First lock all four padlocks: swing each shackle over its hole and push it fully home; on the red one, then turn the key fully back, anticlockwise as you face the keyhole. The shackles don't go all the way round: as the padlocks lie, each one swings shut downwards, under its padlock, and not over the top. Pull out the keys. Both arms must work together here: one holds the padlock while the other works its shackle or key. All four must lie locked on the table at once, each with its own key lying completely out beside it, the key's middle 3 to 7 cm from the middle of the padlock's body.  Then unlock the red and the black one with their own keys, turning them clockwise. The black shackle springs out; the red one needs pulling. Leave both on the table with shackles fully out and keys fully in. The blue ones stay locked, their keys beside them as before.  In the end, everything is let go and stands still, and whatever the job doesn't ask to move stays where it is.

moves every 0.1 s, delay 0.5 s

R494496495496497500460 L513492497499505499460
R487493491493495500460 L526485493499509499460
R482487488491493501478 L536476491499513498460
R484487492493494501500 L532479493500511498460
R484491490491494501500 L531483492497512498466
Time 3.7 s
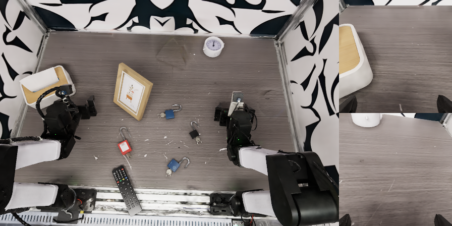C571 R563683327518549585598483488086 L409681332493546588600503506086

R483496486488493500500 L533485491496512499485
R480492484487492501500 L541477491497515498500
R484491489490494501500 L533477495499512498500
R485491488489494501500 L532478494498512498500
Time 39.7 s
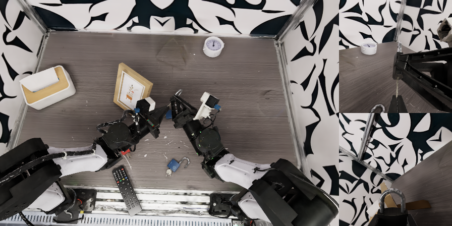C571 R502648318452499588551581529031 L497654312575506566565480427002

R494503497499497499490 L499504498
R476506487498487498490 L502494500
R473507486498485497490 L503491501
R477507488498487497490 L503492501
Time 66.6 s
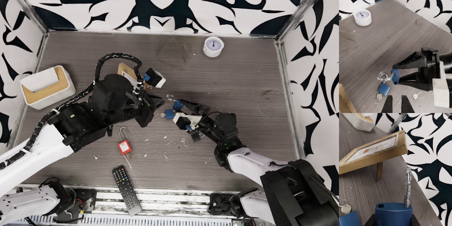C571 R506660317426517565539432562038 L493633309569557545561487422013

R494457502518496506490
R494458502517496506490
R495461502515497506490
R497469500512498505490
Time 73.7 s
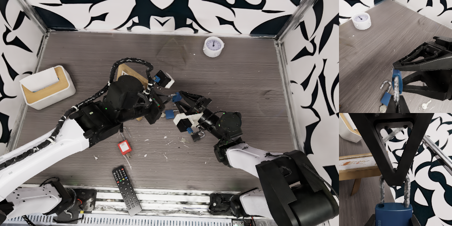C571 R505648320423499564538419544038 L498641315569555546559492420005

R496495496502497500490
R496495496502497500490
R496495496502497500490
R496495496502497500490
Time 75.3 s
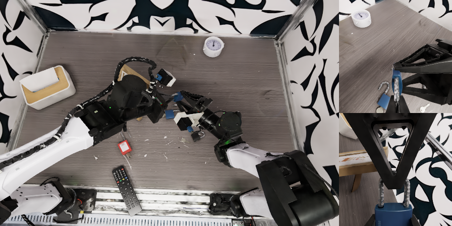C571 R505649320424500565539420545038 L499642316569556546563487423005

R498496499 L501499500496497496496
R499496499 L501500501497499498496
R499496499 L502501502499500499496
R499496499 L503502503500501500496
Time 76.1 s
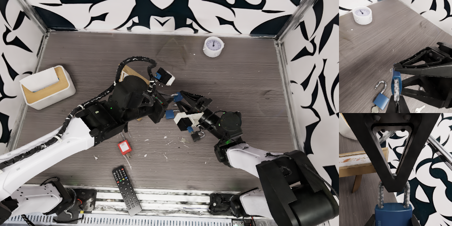C571 R505649320424500565539420545038 L500643316568556547565483426005

R499498500 L503503504504503502496
R499498499 L502503503503502501496
R498498499 L502503503502502501496
R498499499 L502503503502502501496
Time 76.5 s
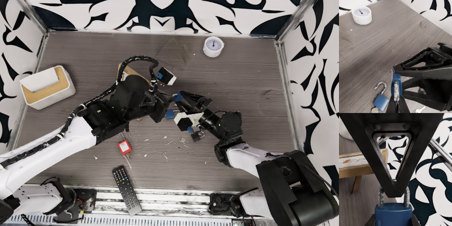C571 R505649320424500564539420545038 L500643316568556546564483425005

R498499499 L502503503502502501496
R498498499 L502503503502502501496
R498499499 L502503503502502501496
R498499499 L502503503502502501496
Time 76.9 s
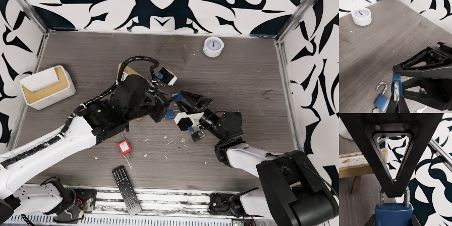C571 R505649320424499565539420545038 L501643316568556546564485425005

R498498499 L502503503502502501496
R498499499 L502503503502502501496
R498499499 L502503503502502501496
R498498499 L502504503502502501496
R498498499 L502504503502502501520
R498499499 L502503503502502501520
L501503503502502501515
R505503506499504500490
R505503506498504500490
R505503506498504500490
R505503505498504500490 L500498499
R505503505498504500490 L497497497
R504503505498504500490 L494494495
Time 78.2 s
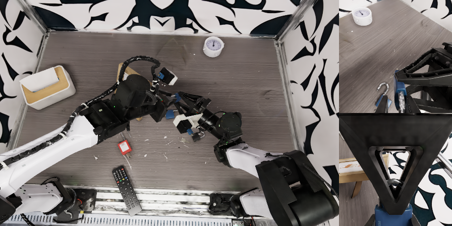C571 R503647319421498561537418544038 L501644317568556547564486424023

R504503505498504500490 L491492493
R504503505498503500490 L486488489
R504503505498503500490 L480484485
R504505505496504501490 L476482482
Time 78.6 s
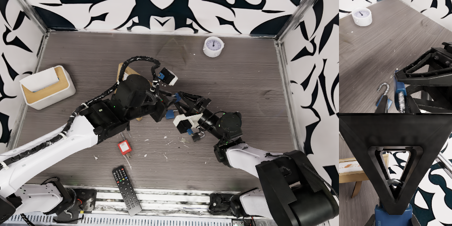C571 R504647319421498561537418544038 L501644317568556547563487424023

R505508505493504501490 L473481481500500499500
R505510505488505504490 L476486483501500498507
R505511504484506507490 L478493486502499498507
R505511504479507511490 L482500490502498497500
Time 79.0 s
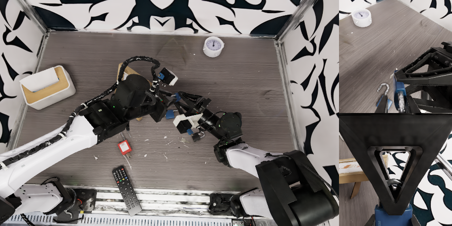C571 R503646318421495561537417542037 L500642315569556546562487423023

R505511504476507514490 L487499494504498495500
R506513504474508516490 L490495497506498493500
R507516503473508516490 L491490498507498492500
R508516503473508517490 L491487499508497491500
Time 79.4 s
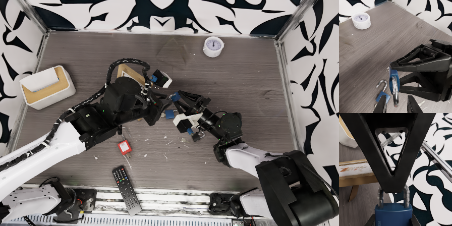C571 R503645319422494562541421545038 L496639312570554546561487422029

R509515503473508517490 L492486499508497490500
R509514503474509518490 L492487500508497490500
R509514503474509518490 L491488501508496490500
R509515503474508518490 L491487500508496490500
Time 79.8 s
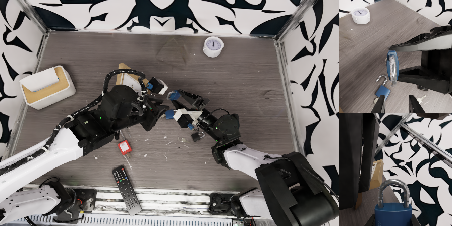C571 R502644319425494566554437556037 L494644310571553547561487422029

R509515503475508518490 L491487500508496490500
R509515503475508519490 L492485500508496489500
R509516502475508519490 L493485500508496489500
R509516502475508519490 L493486499507496489500
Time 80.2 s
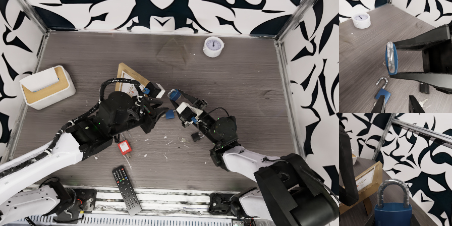C571 R502644319429493570567461563037 L494646310573547549561488421029

R509515503476508519490 L493486499507496489500
R509515503477508519490 L493487498507496489500
R509516503477508519490 L494488498507496489500
R510516502477508520490 L494489498507497490500
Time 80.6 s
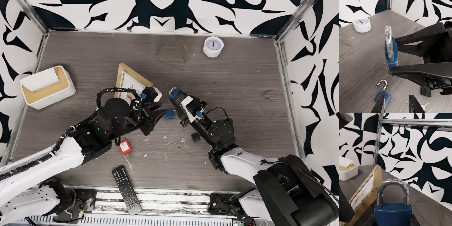C571 R502644319433493574574487565037 L493648309576540552560488421029

R510516502477508520490 L494490499507497490500
R510516502478508520490 L494494499506497490500
R510515502479508520490 L494497499505496491500
R510516502479508520490 L494497498505497491500
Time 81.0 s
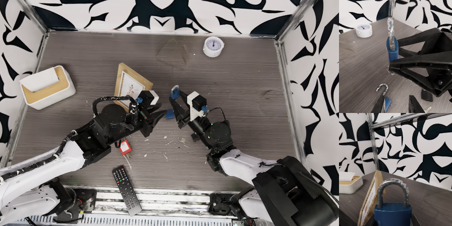C571 R502644319438493578577515562037 L493649309577532555561488421029

R510516502479508520490 L495495498506497490500
R510516502480508520490 L494495499506497490500
R510516502480508520490 L494495498505497490500
R509516503481508520490 L494494498505497490500
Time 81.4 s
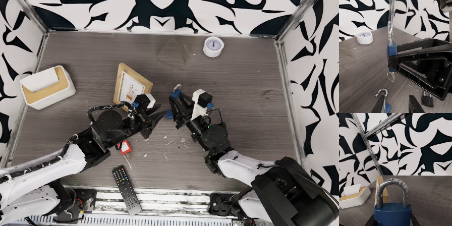C571 R501644319443493582573542554037 L492649308579524557560488421029

R509516503481508521490 L494492498506497489500
R509515503485507514490 L495491499504497491500
R509515503489506507490 L494490499503497493500
R509515504493505501490 L494487499502497494500
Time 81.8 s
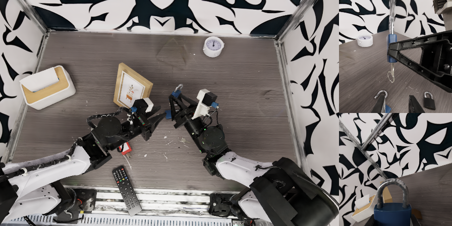C571 R502644319449493586561567542037 L492652308580517558560488421029

R507515503494504498490 L494490499501498495500
R506515502495503497490 L494494499500498497500
R506515502496503496490 L493496498500498497500
R505513501496502496490 L494497499
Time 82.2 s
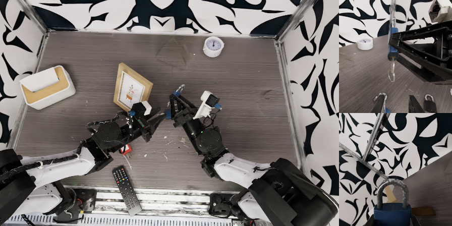C571 R502644319453493588549581533037 L492653308580511559560488421029

R504511501497501496490 L496494499
R503509500498501497490 L498492500
R502505500 L498493500
L499496500
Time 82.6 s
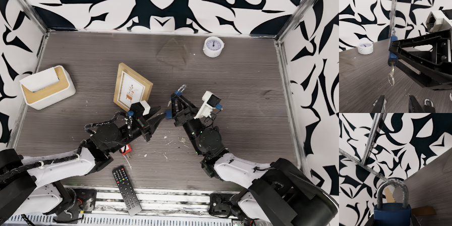C571 R503645319455495589549582530037 L492652307580509560561487421029

hold
hold
hold
L507503506499500501492
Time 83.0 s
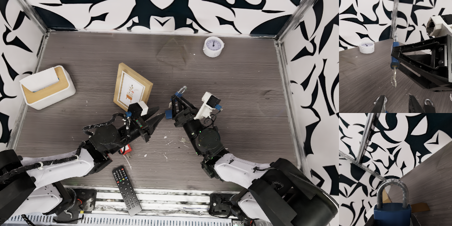C571 R503648319455499589551582527037 L491650307579507561561486422029

L512504512499500501492
L515504514499500501495
L516505515
L514505513
L513505512
